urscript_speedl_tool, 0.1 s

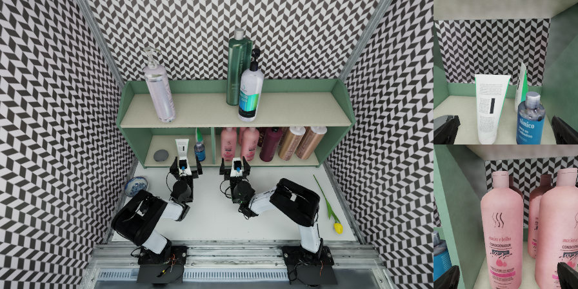R 70 706 476, -7 -12 99, 100 1 7, 94. L -149 692 474, -9 -12 99, 100 -1 9, 94. Camera 899, -1 78 63, 100 1 0

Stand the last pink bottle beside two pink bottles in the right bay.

speedl(in_tool([0.000, 0.000, 0.000, 0.00, 0.00, 0.00]), a=5) # right
rq_move(0) # right
speedl(in_tool([0.000, 0.000, 0.000, 0.00, 0.00, 0.00]), a=5) # left
rq_move(1) # left
